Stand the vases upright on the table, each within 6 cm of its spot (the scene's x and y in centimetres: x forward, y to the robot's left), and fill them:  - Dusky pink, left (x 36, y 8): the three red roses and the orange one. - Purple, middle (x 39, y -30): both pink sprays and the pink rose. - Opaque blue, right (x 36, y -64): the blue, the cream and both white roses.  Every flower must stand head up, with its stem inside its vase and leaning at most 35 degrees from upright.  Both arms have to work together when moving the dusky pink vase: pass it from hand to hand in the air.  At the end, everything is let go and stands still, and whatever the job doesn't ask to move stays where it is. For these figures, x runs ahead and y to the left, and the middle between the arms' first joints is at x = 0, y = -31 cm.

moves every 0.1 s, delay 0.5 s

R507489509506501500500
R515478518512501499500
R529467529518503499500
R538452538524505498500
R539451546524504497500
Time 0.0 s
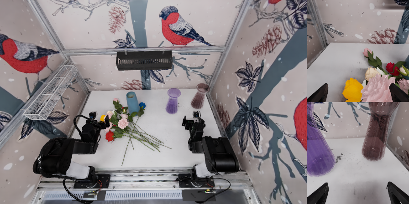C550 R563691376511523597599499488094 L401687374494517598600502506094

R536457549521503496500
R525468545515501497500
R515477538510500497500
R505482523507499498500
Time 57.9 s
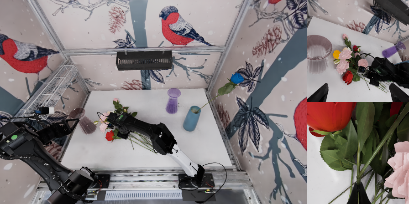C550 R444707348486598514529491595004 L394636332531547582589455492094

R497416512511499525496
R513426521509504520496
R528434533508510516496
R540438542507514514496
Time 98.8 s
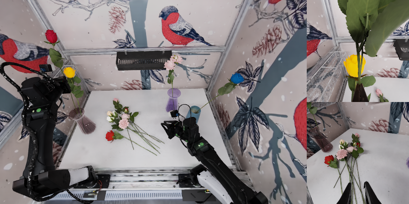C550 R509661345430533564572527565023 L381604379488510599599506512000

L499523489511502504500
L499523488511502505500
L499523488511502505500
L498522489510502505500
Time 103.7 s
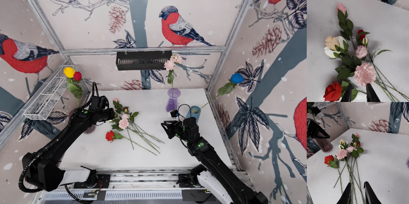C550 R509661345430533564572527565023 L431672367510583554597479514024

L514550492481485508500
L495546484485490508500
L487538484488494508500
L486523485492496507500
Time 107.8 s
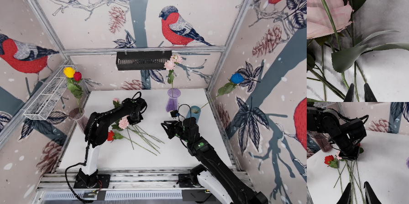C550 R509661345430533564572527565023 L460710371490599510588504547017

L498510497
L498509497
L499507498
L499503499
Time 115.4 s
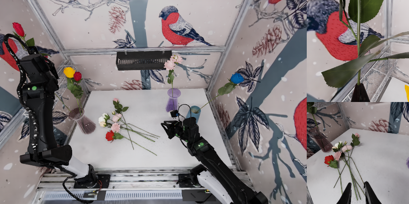C550 R509661345430533564572527565023 L357589378428515567568526568003

hold
L500505502502499500499
L501509505504499500499
L502519504505499500499
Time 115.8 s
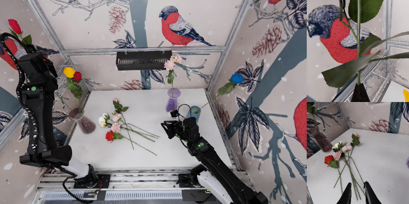C550 R509661345430533564572527565023 L357586378428512568568524569003

L502526503504500500498
L503530500505499500499
L503530497506499501499
L503533495507499500499
L503536494507498500499
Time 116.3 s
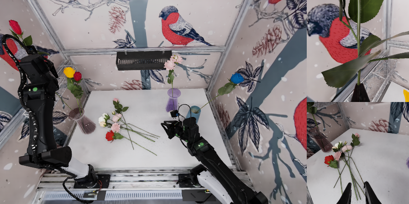C550 R509661345430533564572527565023 L357588379428511568568524569003

L505540494507498500499
L507543495506498500499
L510545494505498500499
L511545492505498500499
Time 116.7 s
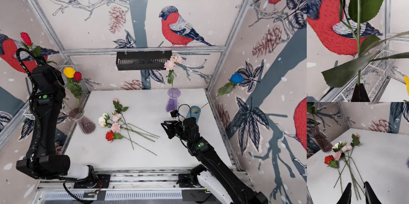C550 R509661345430533564572527565023 L358601379428511569569524568003

L511545491505498500498
L509545491505498499498
L507541492505498499499
L506539494504498499499
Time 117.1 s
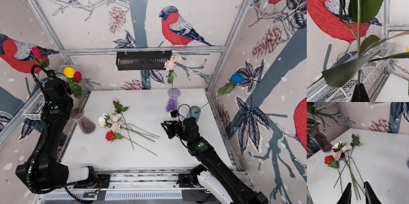C550 R509661345430533564572527565023 L360617377428510569569523569003

L505536495502498499499
L504534495500498499498
L501522496
L500514497
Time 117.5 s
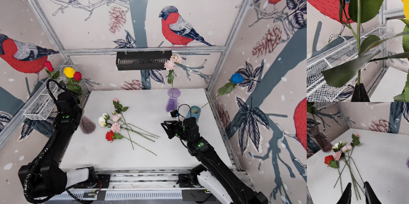C550 R509661345430533564572527565023 L364633374428510569569524568003

L499507498
L499508498
L500510498
L500511498
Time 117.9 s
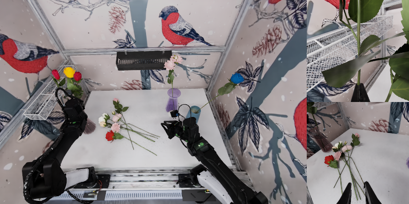C550 R509661345430533564572527565023 L366644373428511569569524568003

L500510498
L500508499
L500505500
L500503501
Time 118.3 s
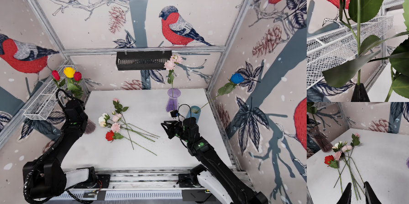C550 R509661345430533564572527565023 L366644373428509569569522569003

L500502501
L500502501
hold
hold
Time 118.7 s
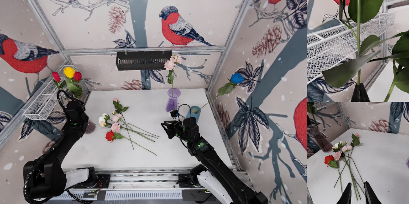C550 R509661345430533564572527565023 L366646372427510568568522570003

hold
hold
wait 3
L500500500500500500529
L500500499500500500529
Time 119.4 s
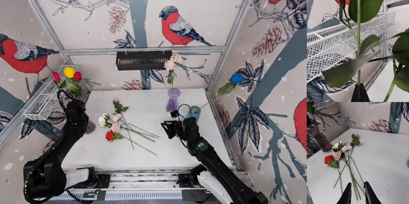C550 R509661345430533564572527565023 L366646372427511568568522570003

L500501498499499500520
L500502496
L508502485498497500500
L516501475497496500500
L526499463497496499500
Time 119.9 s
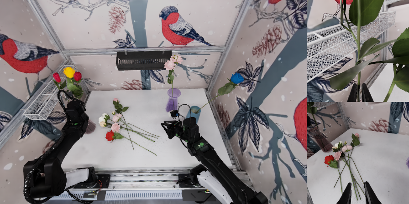C550 R509661345430533564572527565023 L366647372427511568568523570020

L529496454498495499500
L533505456497496494500
L535517460495496490500
L531535473492496481500
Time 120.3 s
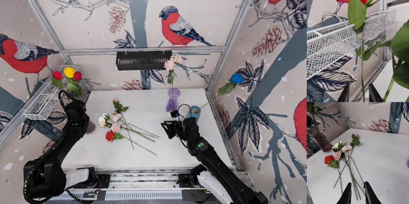C550 R509661345430533564572527565023 L368648371427511567568523570030

L526545483490496475500
L519547488489492470500
L518551489488489468500
L524554486486487466500
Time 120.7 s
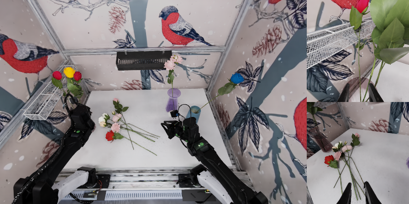C550 R509661345430533564572527565023 L381645361429512569570519569030

L529554481484485465500
L536551476483481465494
L540548472481478465494
L546543469479475465495
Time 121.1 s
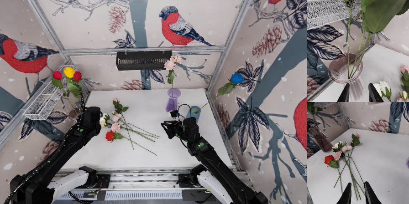C550 R509661345430533564572527565023 L391655358433532567572506569030

L548539467478473466500
L550532465477471468500
L552529464476470470500
L551527466476471472500
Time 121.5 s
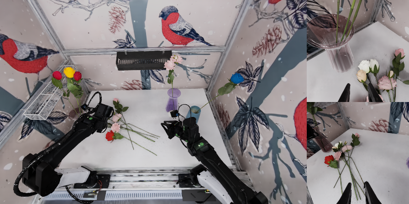C550 R509661345430533564572527565023 L403670359442561554563491577027

L551527468476472473500
L540532472478477479500
L530536477481481483500
L511536477484488492500
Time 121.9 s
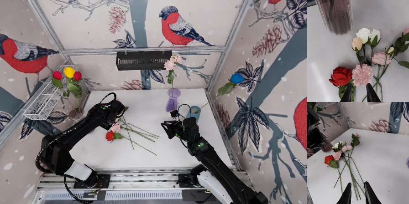C550 R509661345430533564572527565023 L421681356459585532540485590024

L497534478487494499500
L490523479489497502500
L491512482491498503500
L493504485493499502500
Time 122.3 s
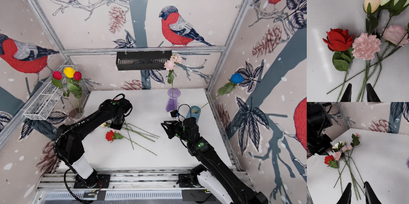C550 R509661345430533564572527565023 L437690353479597511515492599024

L492503485492499503500
L491503483492499503500
L491502483491499503500
L491502483491499503500
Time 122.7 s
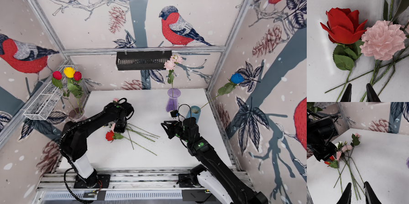C550 R509661345430533564572527565023 L439699351484599504509497600024

L492501486493499503500
L493501489494499503500
L495501493496499502500
L497501496
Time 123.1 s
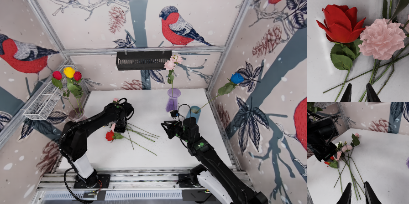C550 R509661345430533564572527565023 L440700351485599505509497600024

hold
hold
hold
hold
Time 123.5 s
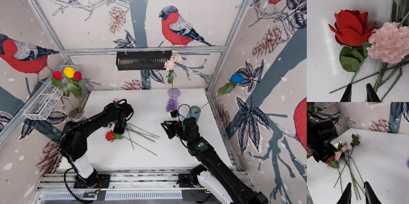C550 R509661345430533564572527565023 L438700348483599499508502600024

L500509503502500499500
L500518505503501498500
L499524505503501499500
L499524507503501498500
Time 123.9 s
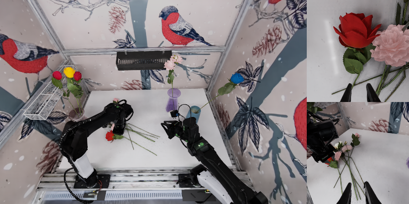C550 R509661345430533564572527565023 L437700347482598497507504600024

L500522508503501498500
L499520507503501498500
L499518505502502499500
L499516503
L500511504
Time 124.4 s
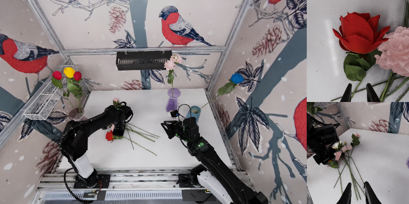C550 R509661345430533564572527565023 L436705346482598496507505600024

L501506504
L502502506
L502501505
L501501504
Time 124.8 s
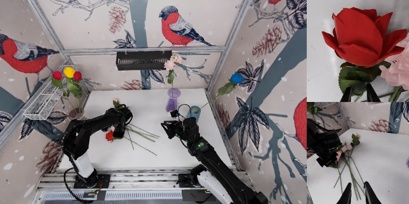C550 R509661345430533564572527565023 L435712346482598496506505600024

L501501504
L501501503
hold
hold
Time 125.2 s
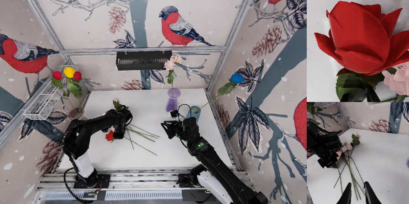C550 R509661345430533564572527565023 L434713346482598496506505600024

hold
hold
L499501500500499501477
L499501500500499501477
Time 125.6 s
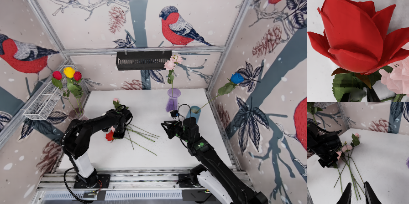C550 R509661345430533564572527565023 L435714347483598498507504600024

L499501500500499501491
hold
L500501500
L500500500
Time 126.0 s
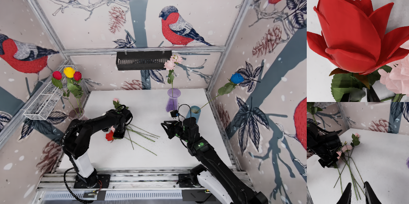C550 R509661345430533564572527565023 L435714347483599498508503600017

hold
hold
hold
hold
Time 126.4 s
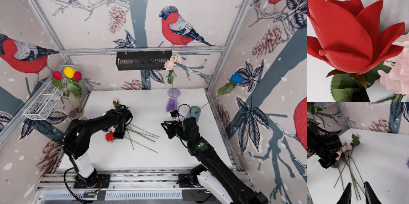C550 R509661345430533564572527565023 L435714347483598498509504600003

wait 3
L496489498499502500498
L491477497497504501498
L487458500502511503498
L483441505507517505498
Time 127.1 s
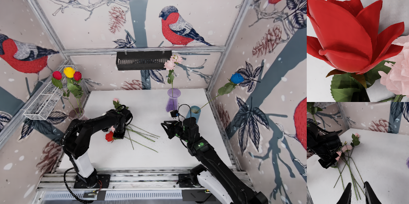C550 R509661345430533564572527565023 L435714347482598498507504600003

L477426512514524504498
L472417517519528504498
L465414520522529505498
L463414520523529507498
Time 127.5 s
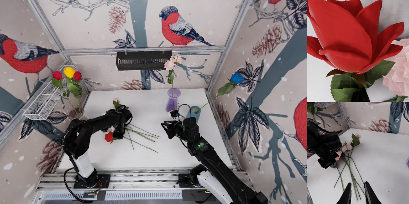C550 R509661345430533564572527565023 L434712346481598495507506600003

L464413520525529508498
L466412521527528508498
L469410521528527508498
L471407522530527508498
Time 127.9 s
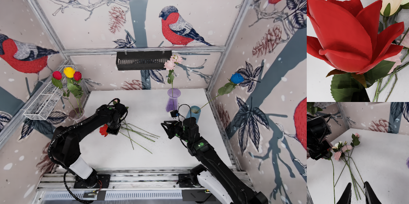C550 R509661345430533564572527565023 L428694350479597511523493597003

L475404522532527508498
L478402520534528507498
L482397521536529508498
L484393522538529509498
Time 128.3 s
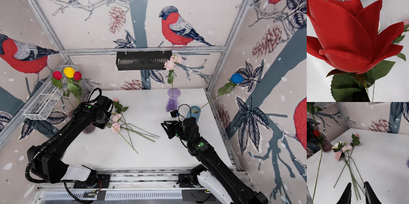C550 R509661345430533564572527565023 L416672354481591536542475587003

L485390526540529512498
L485388529542528515498
L484388530542526520498
L483389531542524525498
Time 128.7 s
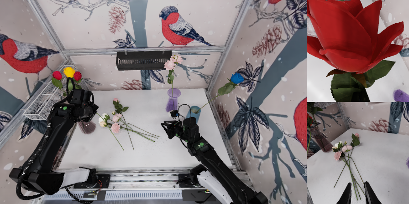C550 R509661345430533564572527565023 L405649359485579559557458571003

L482394528541521529498
L481396522540518531498
L483402514537515531498
L486406508535513531498
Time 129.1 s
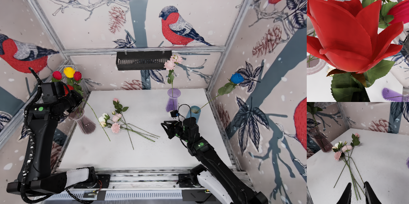C550 R509661345430533564572527565023 L394625366492559580569445547003

L491418502530510527498
L494428497526508524498
L502439494522506520498
L507446491519506517498
